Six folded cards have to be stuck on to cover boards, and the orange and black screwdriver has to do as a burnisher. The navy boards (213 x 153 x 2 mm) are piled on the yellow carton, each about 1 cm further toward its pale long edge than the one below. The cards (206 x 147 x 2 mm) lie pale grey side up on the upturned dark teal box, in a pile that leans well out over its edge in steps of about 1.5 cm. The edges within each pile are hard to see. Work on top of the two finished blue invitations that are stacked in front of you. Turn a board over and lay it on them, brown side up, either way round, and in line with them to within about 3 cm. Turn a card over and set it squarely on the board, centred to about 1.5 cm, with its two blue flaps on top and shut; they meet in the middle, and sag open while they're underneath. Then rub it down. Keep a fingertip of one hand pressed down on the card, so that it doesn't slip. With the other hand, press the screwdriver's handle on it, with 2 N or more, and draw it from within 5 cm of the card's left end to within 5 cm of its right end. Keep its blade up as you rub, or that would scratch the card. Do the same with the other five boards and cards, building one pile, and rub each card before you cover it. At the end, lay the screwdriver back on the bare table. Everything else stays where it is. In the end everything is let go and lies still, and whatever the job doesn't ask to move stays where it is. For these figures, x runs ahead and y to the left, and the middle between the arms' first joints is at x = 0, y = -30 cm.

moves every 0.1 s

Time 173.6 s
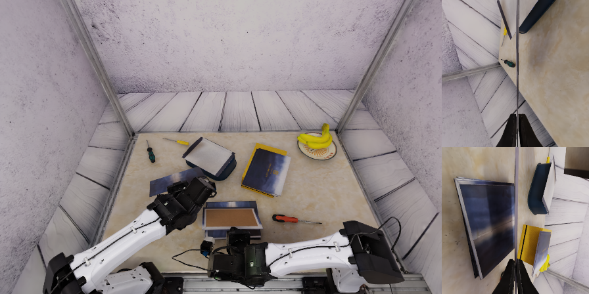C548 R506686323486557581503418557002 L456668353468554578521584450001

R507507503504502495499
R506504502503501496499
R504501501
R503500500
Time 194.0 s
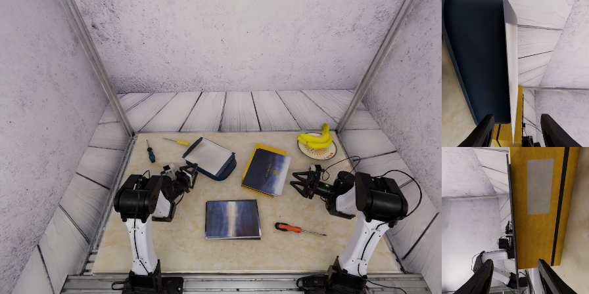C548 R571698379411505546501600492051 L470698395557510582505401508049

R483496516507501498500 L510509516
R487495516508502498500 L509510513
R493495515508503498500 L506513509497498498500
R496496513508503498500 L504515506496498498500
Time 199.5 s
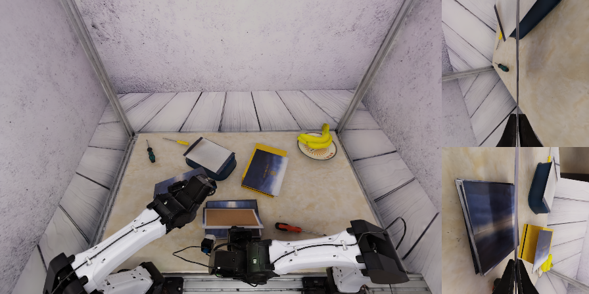C548 R506684322486559579504420560002 L458671354472558577527581449001

R503509504508501493499 L493491496502501511499
R505503504506501497499 L493490498502499507499
R507502503505501497499 L494490499502499504499
R507501503505501497499 L495491499502499503499
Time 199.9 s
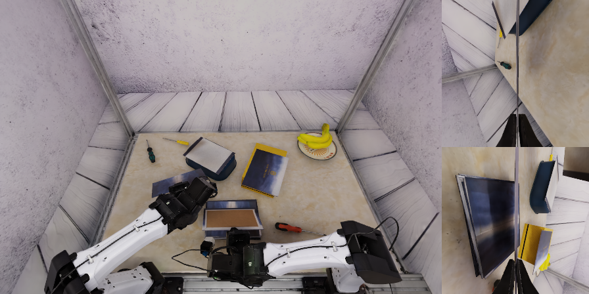C548 R506687323487558580502419559002 L457671353469557577522582448001

R506499503505501497499 L496491499503499502499
R506498503505501497499 L497492499503499501499
R506497503504501497499 L498493499
R506497503504501497499 L498495499
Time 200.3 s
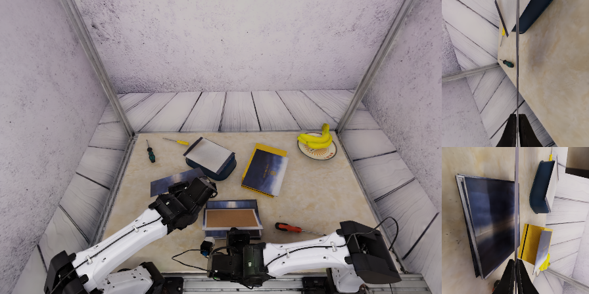C548 R506687323487557581502419558002 L457669353468555577520584449001

R506498502504501497499 L499496500
R506498502504500497499
R505499501503500497499
R504499501
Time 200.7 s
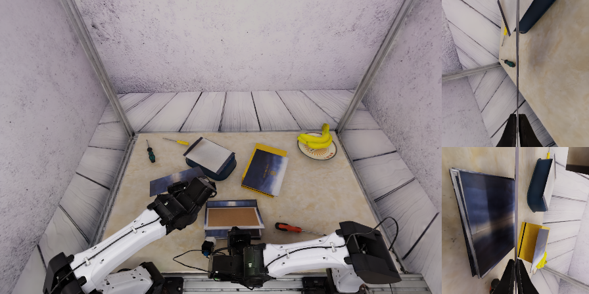C548 R507687323489555583501417555002 L456668353468554578521584450001

R501498500
hold
hold
hold
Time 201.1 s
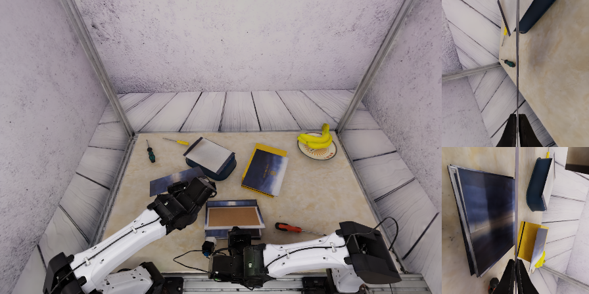C548 R508687323489554583500416555002 L456668353468554578521584450001

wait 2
R497501500
R496502501499500503499
R494506502500500504499
R492511502500500505499
R492519504500500504499
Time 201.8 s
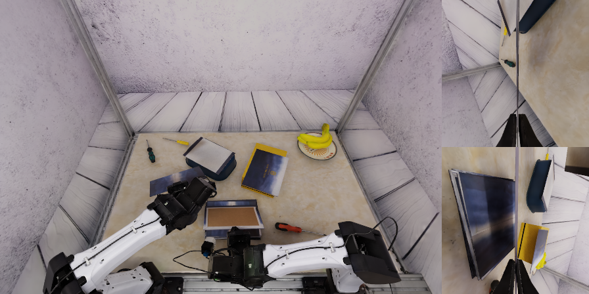C548 R507687323488554583501416555002 L456668353468554578521584450001

R492526506499500503499
R492529507499500503514
R491531506499500504513
R492535507497500503510
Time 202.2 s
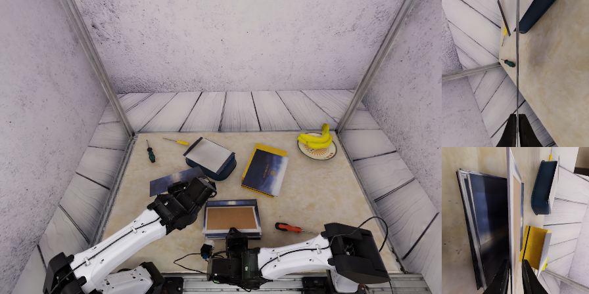C548 R506694324488552584500415553014 L456668353468554578521584450001

R493535507497500503500
R495530506497500502500
R497527505497500501500
R500519502496501501500
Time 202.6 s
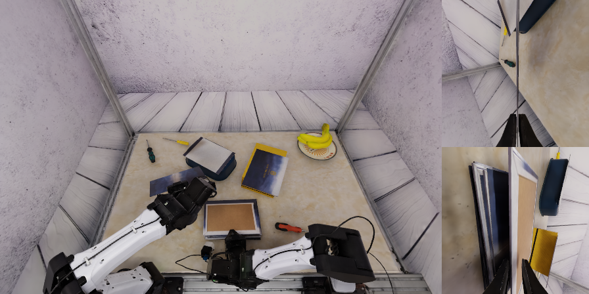C548 R505704326489552585498415552014 L456668353468554578521584450001

R503515501496502501500
R505510494496503501500
R507509488496504501500
R506512477490500498500
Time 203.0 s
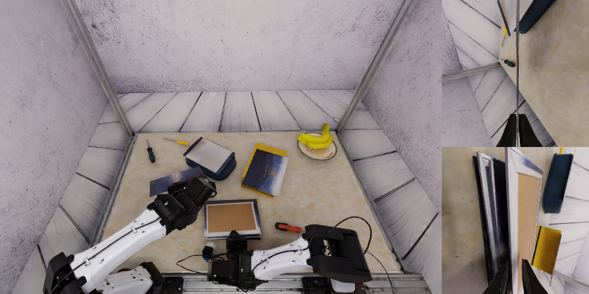C548 R507706325491553584498415553014 L456668353468554578521584450001

R503514468484495496500
R513507470471491497500
R525499475460489498500
R539486487454489504540 L500501499
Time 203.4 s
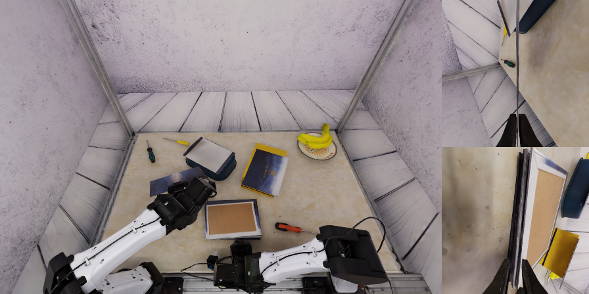C548 R510707318489568573490426567014 L456668353468554578521584450001

R547482496452489507540 L499501499
R550489501455488510524 L501503494499499500499
R548495500457487512500 L503506489498499500499
R544499498463486516500 L516511476496503499499
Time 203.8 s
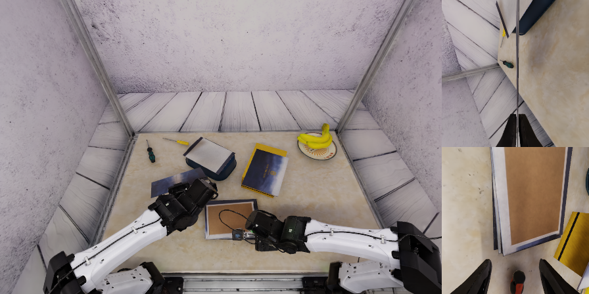C548 R531699328478589539500460591055 L458669351470555578521583449001

R538498497467486520500 L525514466495507499499
R533497495473487524500 L541516456495512499499
R528494497478488527500 L549516452497513499499
R526496498483492529500 L560516453501514499499
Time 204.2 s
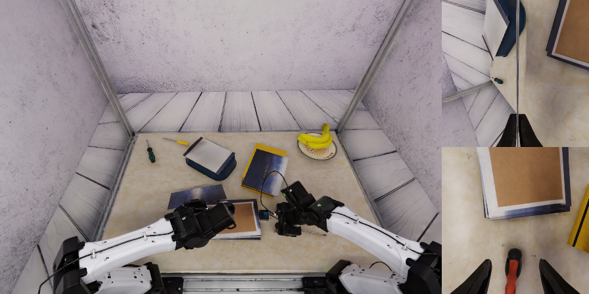C548 R547699335466592521506480598055 L473674340484560578514580442001

R526497501486495530500 L565514457505513498499
R521501499489498527500 L562514469508509497499
R517505498490500524500 L558515480509506497499
R508507494492500520500 L541517493509502498499
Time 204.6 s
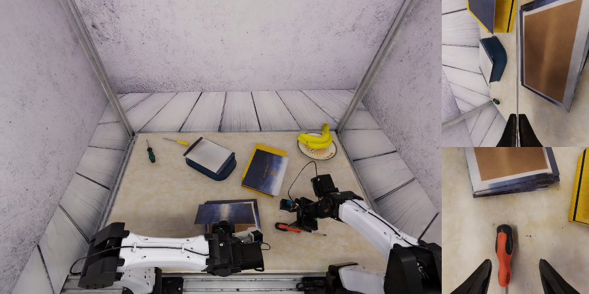C548 R563702339450586513518495598055 L499682326500559581503581441001

R503505493493501517500 L528519501508499499499
R495500493495499514500 L511516504507498500499
R491496494497498512500 L502514503506498501499
R488494494498498510500 L496509503505499501499
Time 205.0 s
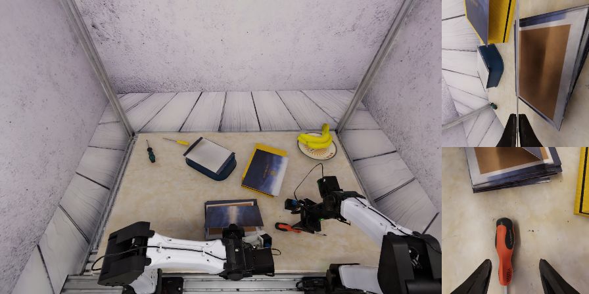C548 R565705339446584511519499598055 L505688326500557582505582443001

R489493495499499510500 L491508502505499504499
R490493495499499509500 L489506502504499505499
R489493495499499509500 L490504502504499505499
R491494496499499508500 L490503502504500505499
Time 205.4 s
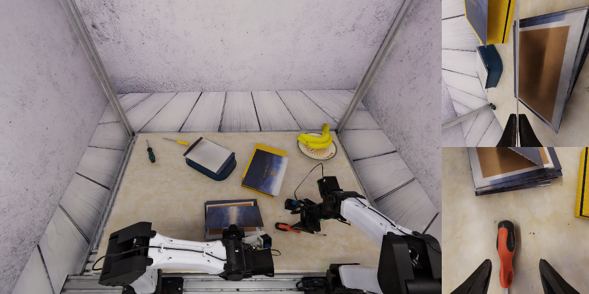C548 R564704339444582510518500598055 L505689326500557582506582443001

R492495496499500507500 L490503502504500505499
R495495497499500505500 L490503502504500505499
R496497498500500503500 L490502502504500506499
R498497500 L491501502504500505499
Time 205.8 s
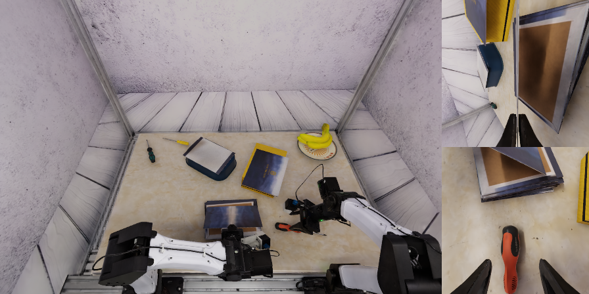C548 R562703338440579509518502598055 L504690326499555583505583445001

L494500501503500503499
L496500500
L498500500
hold
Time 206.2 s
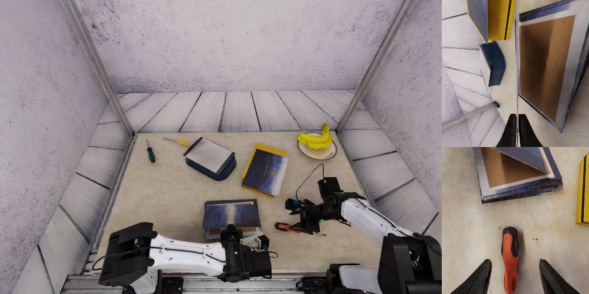C548 R562703338439579510518502598055 L503690326498554584503584447001

hold
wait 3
R499503506502501500500 L499502500499498499499
R497504511504502500500 L499504499499496498499
R492512510504501500500 L503509499499495498499
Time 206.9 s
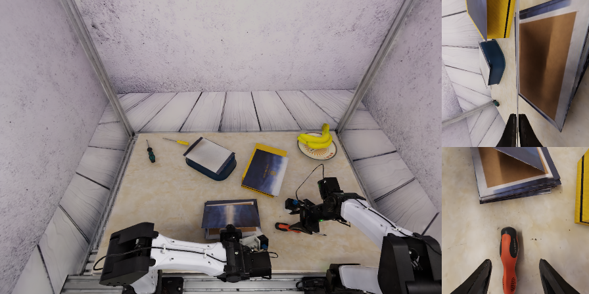C548 R562703339439578511519500598055 L502691326497554584504584447001

R487517510504501500500 L508512499499494497499
R484523504501499500500 L514516500500496496499
R484526502 L518518502500498494499
R488523501499499499500 L516522503500499494514
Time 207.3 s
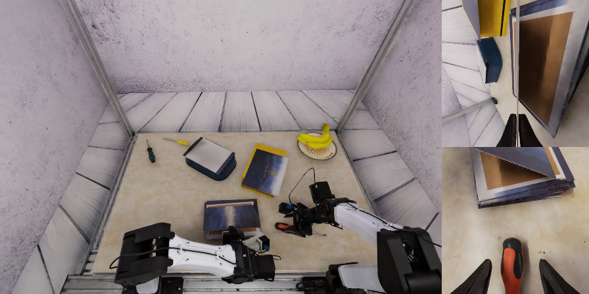C548 R557710337438578509516502599055 L504695327493551586505586449002

R491519501499499498500 L515529503498499495513
R496512504 L510534503496499497510
R498509503 L506534503496500498500
R500507503500501498487 L502528504496499499500
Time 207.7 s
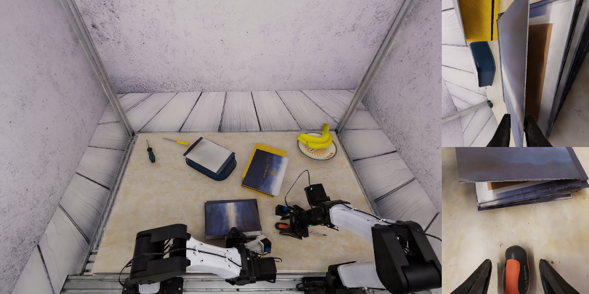C548 R554712337438578508516502599052 L506704328493551586506586449013

R501506502500501498487 L501523503496500500500
R502505503500500497492 L499516500496499500500
R502505502 L496511497496498500500
R502505501500500497460 L496507489496498501500
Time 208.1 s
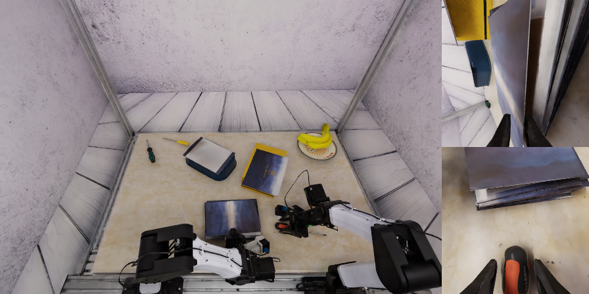C548 R555713337438578508516503599036 L505707328492551586506586449013

R501504501500500498460 L496505482496498501500
R502502498497501498470 L500504475488504506500
R504501493494502497470 L506502472481510509500
R499491495492504494470 L503494488471512505500
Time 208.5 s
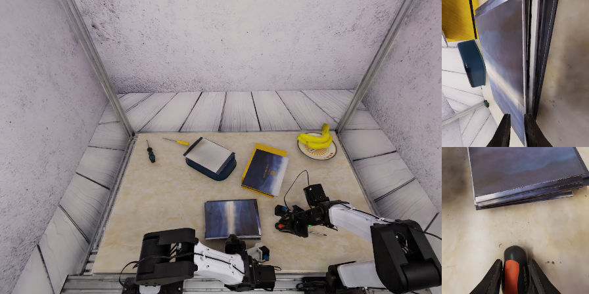C548 R555713337439578508516503599030 L504709323491555583500583445013

R495480499491506492490 L499483503464514499500
R476468508493505490490 L488484520468507493486
R461459518496505489490 L480496529475502492486
R442462520498503488490 L486516516483503497500
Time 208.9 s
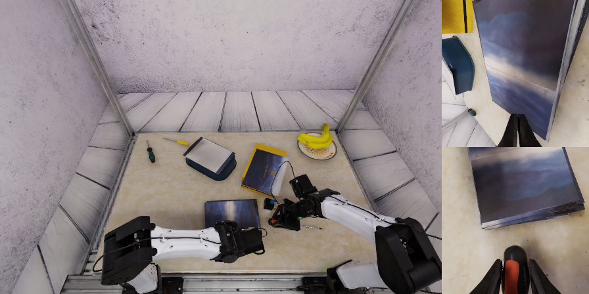C548 R544704340447585503515506599030 L497703331495576565504565424000

R434473517496503486490 L495524504488505499500
R431489511494504483490 L506521496492506497500
R432495509495505482490 L511519495494505496500
R432496510497506483490 L509518495495504496500
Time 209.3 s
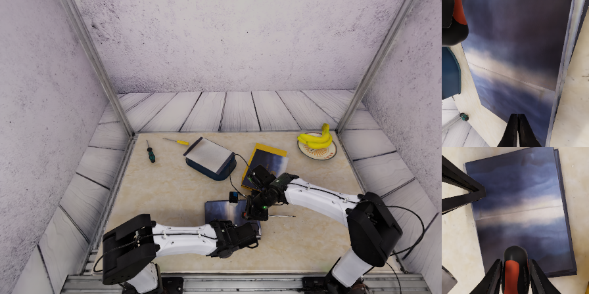C548 R517700343460592498512507599030 L495709331494580560501560420000

R432496510499507484490 L506518494496503497500
R432495511502506489490 L504515493496503497500
R432495511504504493490 L504512493496503498500
R452499509504503497490 L505508494496502497500
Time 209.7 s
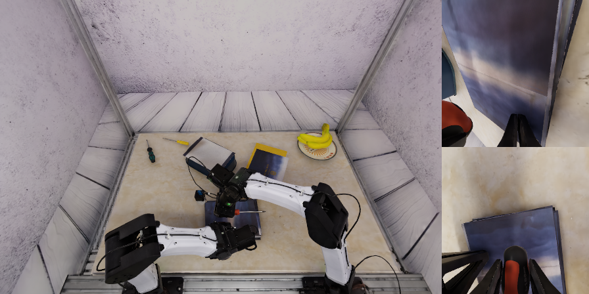C548 R491699346468595501512503599030 L494712331494580560501560420000

R469503509503502499490 L505508494496502498500
R490508506 L505507494496502498500
R497510507 L505507494496502498500
R499511507 L505507494496502498500
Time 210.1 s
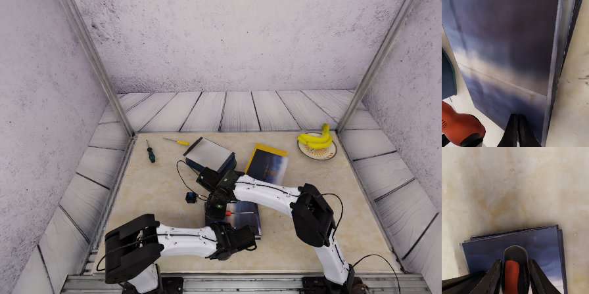C548 R486702346470595502512502599030 L494712331494579560500561420000

R498513506 L505507494496502497500
R502516504 L505507494495502498500
R504517503 L504506495496502498500
R505513502500501500490 L504506495496502498500
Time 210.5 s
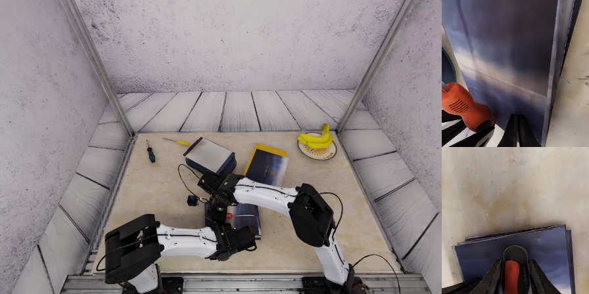C548 R487706345470595501513503599030 L494712331494579561500561421000

R504507503 L504506495496502498500
R504507503 L504506495496502498500
R503507503 L504506495496502498500
R504507503 L504506495496502498500
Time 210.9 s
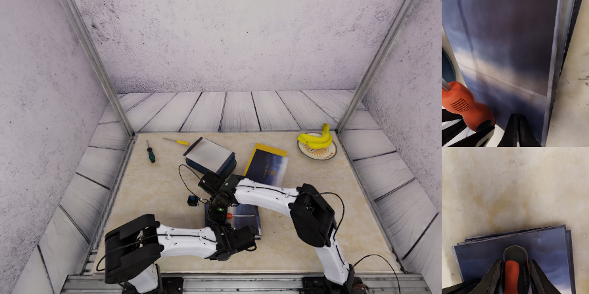C548 R487707345469595502513502599030 L494712331495579561500561421000

R504506503 L504506495496502498500
R504506503 L504506495496502498500
R504506503 L504506495496502498500
R503506503 L504506495495502498500
R503506503 L504505495495502498500
R503506503 L504505495495502498500
R503506503 L504505495495502498500
R503506503 L504506495495502498500
R503506503 L504506495495502498500
R503506503 L504506495495502498500
R505506504 L504506495495502498500
R506506504501500499490 L504505495495502498500
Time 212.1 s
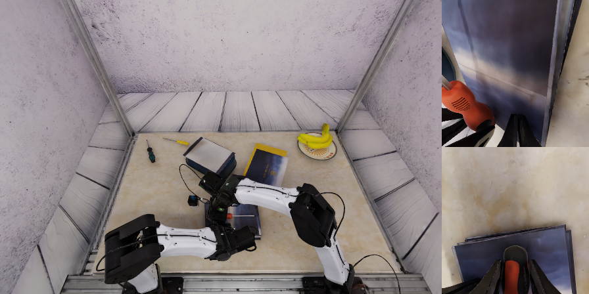C548 R487707345468595501513503599030 L494712331495579561500561421000

R514506505 L504506495495502498500
R522507505501498499490 L504506495495502498500
R533507505501498498490 L504506495495502498500
R542507506501498496490 L504505495495502498500
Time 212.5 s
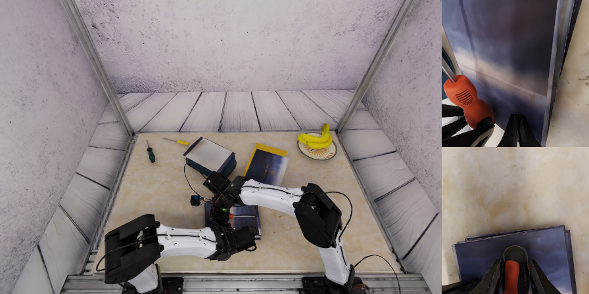C548 R487707345462593501511503599030 L494712331495579561500561421000

R552507506500499493490 L504506495495501498500
R556507505500499491490 L504506495495502498500
R556507503500499490490 L504506495495502498500
R555507501500499490490 L504506495495502498500
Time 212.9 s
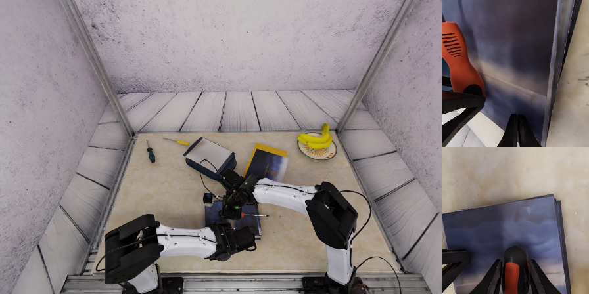C548 R498707348461592502510502599030 L494712331495579561501561421000

R554507499499499490490 L504506495495501498500
R555506499499500491490 L504506495495502499500
R555506498498500491490 L504506495495502499500
R555506497498500491490 L503506495495502499500
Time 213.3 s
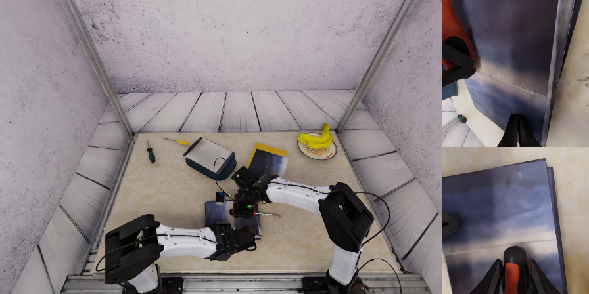C548 R511707349461592503511501599030 L494712331495579561501561421000

R556506493496501489490 L503506495495501499500
R557504487494502488490 L503506495495501499500
R551492485493502487490 L503506495495501499500
R543479483492501488490 L503506495495501499500
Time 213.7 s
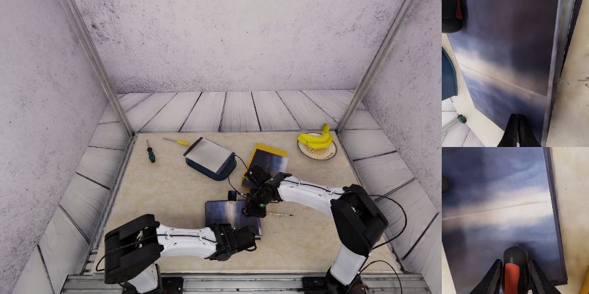C548 R521707350464593503513502599030 L494712331495579561501561421000

R526465488497498495490 L502506495495501500500
R510451497502495504490 L500506494495502501500
R515456499507494513490 L495501493494502503500
R525466496508493518490 L490495491493502506500
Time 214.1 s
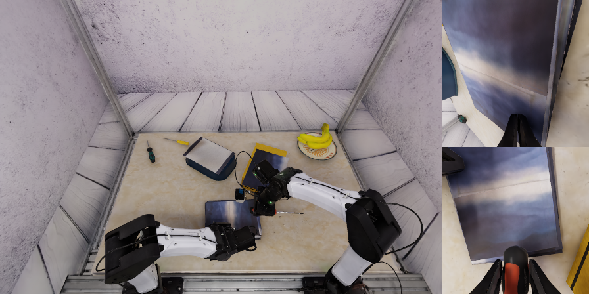C548 R531700347466594501513503599030 L494712331495579561501561421000

R543486485506495519490 L492479492493501505500
R550500479505496518490 L495464494493501504500
R543505482505499516490 L506451500493497493500
R535504489507502514490 L517444506495493482500
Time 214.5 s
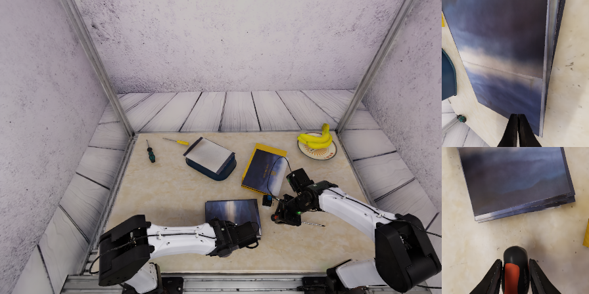C548 R551704340456590503519505598030 L495705329496584555501555416000

R516501498508500511490 L516447519493482466500
R503501503508498508490 L512452531491472453500
R494500506507496507490 L501462542490464445500
R492501506506496506490 L500468547490461440500
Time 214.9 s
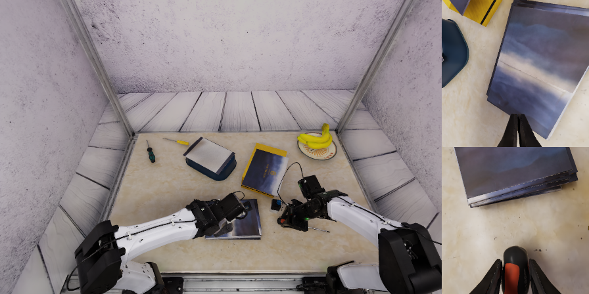C548 R556708339453588508521502598030 L495694339516585550546538420000

R492504505504497505490 L496478547490461439514
R492506504503497505490 L496480548490462437506
R493507501501497504490 L496475551492463435518
R494506500501497504490 L495467554494464433513
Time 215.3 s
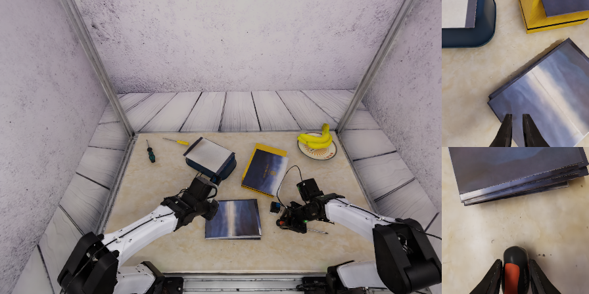C548 R556713339453588508520502598030 L487696352536578551587492451015

R494501500501497504490 L491458557496466431531
R494498500501497504490 L487453558497467431521
R494495500501498504490 L482454557498470433520
R494495500500498504490 L478457556497472435509
